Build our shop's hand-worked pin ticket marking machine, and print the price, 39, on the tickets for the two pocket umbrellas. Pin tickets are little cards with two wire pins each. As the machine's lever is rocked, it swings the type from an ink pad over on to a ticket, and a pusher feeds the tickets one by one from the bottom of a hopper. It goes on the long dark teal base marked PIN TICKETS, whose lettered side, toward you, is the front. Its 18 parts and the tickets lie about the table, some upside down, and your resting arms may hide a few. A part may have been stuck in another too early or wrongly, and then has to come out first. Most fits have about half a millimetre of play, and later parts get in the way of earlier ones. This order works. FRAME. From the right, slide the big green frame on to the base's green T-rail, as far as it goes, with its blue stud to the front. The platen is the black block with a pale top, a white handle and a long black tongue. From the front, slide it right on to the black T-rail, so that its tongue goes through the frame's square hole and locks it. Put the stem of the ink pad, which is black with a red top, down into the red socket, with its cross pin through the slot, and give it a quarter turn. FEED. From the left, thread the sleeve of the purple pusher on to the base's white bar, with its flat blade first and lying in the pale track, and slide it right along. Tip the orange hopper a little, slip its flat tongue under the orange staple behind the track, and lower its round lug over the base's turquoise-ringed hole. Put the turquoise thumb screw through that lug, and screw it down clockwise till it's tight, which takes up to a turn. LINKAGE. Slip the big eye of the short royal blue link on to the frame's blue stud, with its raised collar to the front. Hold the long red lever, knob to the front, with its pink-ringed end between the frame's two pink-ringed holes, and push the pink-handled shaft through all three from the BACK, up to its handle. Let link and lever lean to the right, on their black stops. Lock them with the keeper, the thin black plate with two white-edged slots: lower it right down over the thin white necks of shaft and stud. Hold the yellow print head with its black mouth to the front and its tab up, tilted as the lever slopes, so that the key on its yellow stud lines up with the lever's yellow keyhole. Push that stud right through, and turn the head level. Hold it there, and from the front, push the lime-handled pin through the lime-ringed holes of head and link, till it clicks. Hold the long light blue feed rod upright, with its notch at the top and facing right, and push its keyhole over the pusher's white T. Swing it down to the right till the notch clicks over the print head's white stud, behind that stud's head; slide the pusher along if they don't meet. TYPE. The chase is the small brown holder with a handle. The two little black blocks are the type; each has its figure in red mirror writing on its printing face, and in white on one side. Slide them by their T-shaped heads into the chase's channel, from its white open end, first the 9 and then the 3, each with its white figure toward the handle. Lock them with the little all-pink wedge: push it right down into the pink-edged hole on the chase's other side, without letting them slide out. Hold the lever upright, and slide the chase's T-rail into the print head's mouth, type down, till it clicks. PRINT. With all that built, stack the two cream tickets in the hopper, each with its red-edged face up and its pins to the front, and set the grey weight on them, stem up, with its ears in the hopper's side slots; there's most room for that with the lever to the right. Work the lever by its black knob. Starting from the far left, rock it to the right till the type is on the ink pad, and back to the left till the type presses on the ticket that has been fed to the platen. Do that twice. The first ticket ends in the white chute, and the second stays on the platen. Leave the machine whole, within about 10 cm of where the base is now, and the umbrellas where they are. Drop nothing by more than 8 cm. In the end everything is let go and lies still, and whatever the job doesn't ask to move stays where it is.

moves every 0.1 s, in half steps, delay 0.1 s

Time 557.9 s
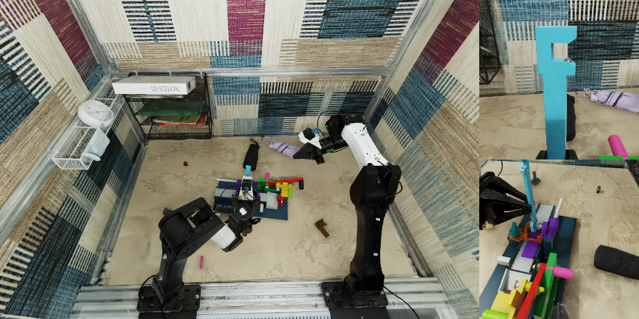C550 R548663386412547494492497600000 L503677370509497600600500491012

R500500487490500501500
R500500487490500501500
R500500487490500501500
R500500487490500501500 L503496497
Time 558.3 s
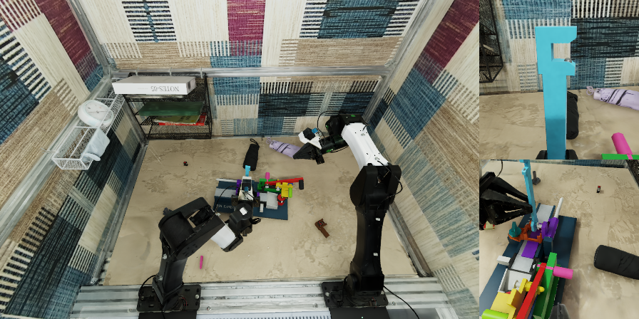C550 R548663386412547494492497600000 L502677370508498600600501492012

R500500487492500499500 L503496497
R501500489492500499500 L502496499
R501498489492500499500 L500496500
R501496489492500499500
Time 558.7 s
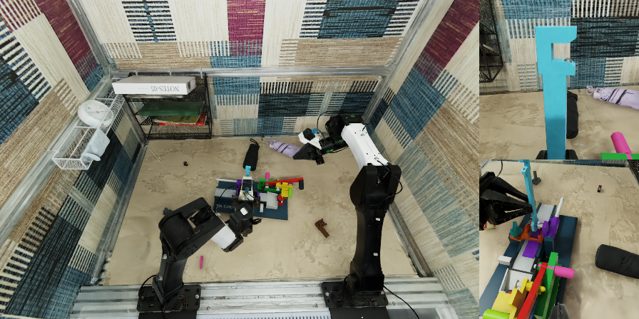C550 R548663386412547494492498600000 L502677370508498600600501492012

R501496489492500499500
R501496489492500499500
R501496489492500499500
R499496490492500499500 L502500499500496500490
R499496490492500499500 L502500499500494500490
R501496489492500499500 L502502499500494500490
R500500487490500501500 L502506499
